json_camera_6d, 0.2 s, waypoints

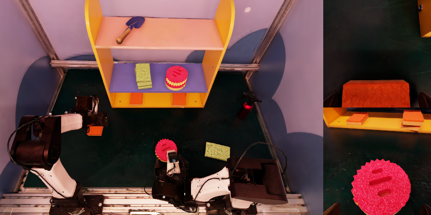R 31 227 813, -18 -54 83, 98 -12 13, 97. L -331 58 970, -1 4 100, 100 2 1, 95. Camera 857, 3 -57 -82
{"right": {"position": [0.031, 0.227, 0.813], "rotation": [-0.032, -0.835, -0.549, 0.984, -0.124, 0.130], "gripper": 0.097}, "left": {"position": [-0.331, 0.058, 0.970], "rotation": [0.018, -0.999, 0.035, 1.000, 0.018, 0.012], "gripper": 0.095}}

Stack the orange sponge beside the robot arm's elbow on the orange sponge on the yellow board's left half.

{"right": {"position": [0.031, 0.227, 0.813], "rotation": [-0.022, -0.835, -0.550, 0.985, -0.111, 0.130], "gripper": 0.098}, "left": {"position": [-0.332, 0.040, 0.935], "rotation": [0.020, -0.996, -0.089, 1.000, 0.019, 0.016], "gripper": 0.098}}
